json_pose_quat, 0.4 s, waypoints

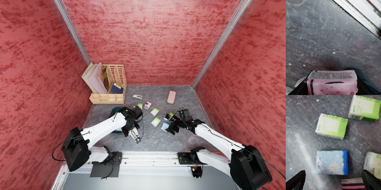R 224 -162 69, 27 50 -82, 88 -48 0, 90. L 157 136 109, -6 -3 -100, -56 83 1, 63. Camera -50 58 797, 63 -1 -77, 0 -100 1
{"right": {"position": [0.224, -0.162, 0.069], "rotation": [0.152, -0.822, -0.485, -0.256], "gripper": 0.090}, "left": {"position": [0.157, 0.136, 0.109], "rotation": [0.035, 0.293, -0.955, 0.005], "gripper": 0.063}}

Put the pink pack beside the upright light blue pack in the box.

{"right": {"position": [0.221, -0.160, 0.072], "rotation": [0.158, -0.820, -0.487, -0.255]}, "left": {"position": [0.196, 0.220, 0.114], "rotation": [0.035, 0.523, -0.852, 0.016], "gripper": 0.060}}
